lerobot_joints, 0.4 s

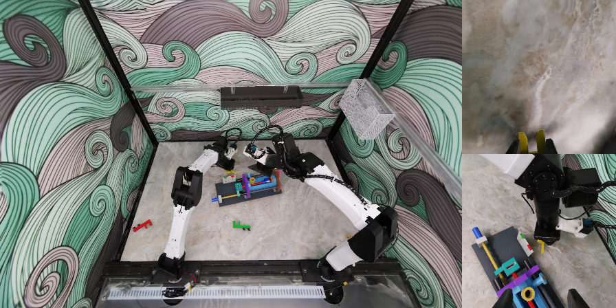R joints 32 92 88 -37 -18 -34, 354 -17 283, 45 65 -61, 89 -36 27, 45. L joints -19 139 116 -45 13 10, 510 79 36, 26 -35 -90, -55 -82 16, 22. Camera -114 61 905, 64 1 -77, -1 -100 -2
{"right_j1.pos": 32.3, "right_j2.pos": 91.6, "right_j3.pos": 88.1, "right_j4.pos": -36.8, "right_j5.pos": -18.2, "right_j6.pos": -33.9, "right_grip.pos": 47, "left_j1.pos": -19.4, "left_j2.pos": 139.1, "left_j3.pos": 115.6, "left_j4.pos": -44.6, "left_j5.pos": 13.4, "left_j6.pos": 10.0, "left_grip.pos": 23}

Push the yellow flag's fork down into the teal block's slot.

{"right_j1.pos": 30.6, "right_j2.pos": 99.6, "right_j3.pos": 84.9, "right_j4.pos": -20.4, "right_j5.pos": -34.5, "right_j6.pos": -28.6, "right_grip.pos": 48, "left_j1.pos": -18.1, "left_j2.pos": 133.5, "left_j3.pos": 117.3, "left_j4.pos": -50.9, "left_j5.pos": 18.3, "left_j6.pos": -8.8, "left_grip.pos": 0}
